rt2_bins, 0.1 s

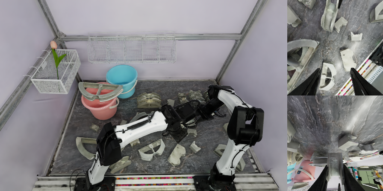R 316 -256 99, -15 51 -85, -94 -33 -3, 31. L 206 -112 161, 19 -27 -94, -80 -60 2, 67. Camera -122 62 864, 64 -1 -77, -1 -100 0

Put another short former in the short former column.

0 131 117 130 127 128 121 254 123 125 125 132 133 133 41
